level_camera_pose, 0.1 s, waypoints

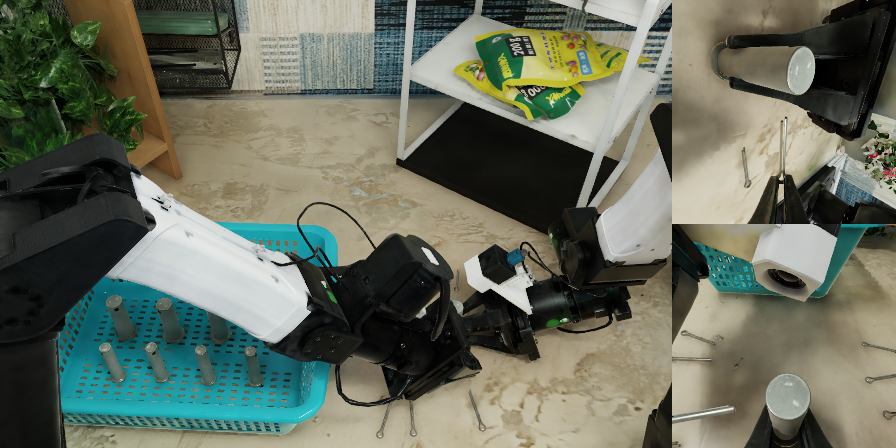R 135 691 485, -93 36 -4, -4 1 100, 19. L 136 653 407, 71 68 17, 67 -73 13, 7. Camera 713, -1 72 69, 100 2 0
R534673371407536496496501600019 L534663352571568517567427513007

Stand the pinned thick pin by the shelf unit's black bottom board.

R534672371407536497497500600000 L535661352574565517564424511000
